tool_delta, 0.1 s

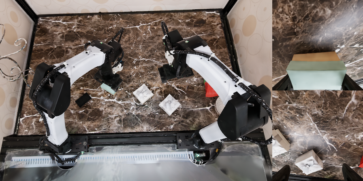R 155 686 277, 0 100 0, 97 0 25, 90. L -143 767 266, -2 97 -25, 85 -12 -52, 81. Camera 811, -1 95 30, 100 1 0

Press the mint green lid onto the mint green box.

R500500500500500500501 L501504499502506500498
